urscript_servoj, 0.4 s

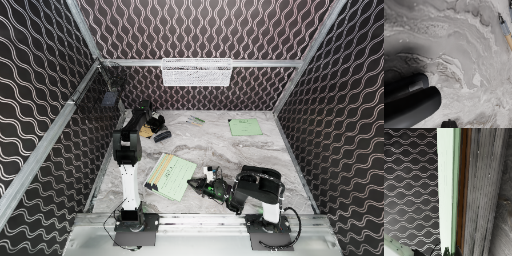R joints 65 113 19 84 -1 90, 173 63 76, 42 89 -17, -7 -16 -98, 4. L joints -1 131 111 -51 33 -30, 513 217 88, 26 -53 -81, 34 -73 59, 0. Camera -118 53 879, 63 0 -78, 0 -100 0
servoj([1.1315, 1.9718, 0.3396, 1.4578, -0.0108, 1.5623]) # right
rq_move(243) # right
servoj([-0.0112, 2.2933, 1.9354, -0.8980, 0.5771, -0.5274]) # left
rq_move(255) # left

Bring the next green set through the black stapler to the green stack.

servoj([0.9940, 1.6778, 0.4227, 1.1008, -0.0617, 1.5569]) # right
rq_move(255) # right
servoj([-0.0114, 2.3179, 1.9520, -0.9287, 0.5583, -0.5329]) # left
